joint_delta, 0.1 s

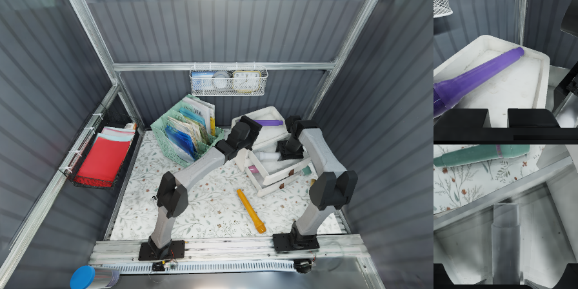R joints 0 102 99 -79 6 92, 360 -278 184, 15 -10 -98, -99 4 -15, 48. L joints -48 119 111 -12 0 1, 413 -148 254, 64 -69 -34, -74 -68 -1, 0. Camera -107 54 899, 62 -3 -79, -6 -100 -1

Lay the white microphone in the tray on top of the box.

R501502501500500499498 L502509479490500495500
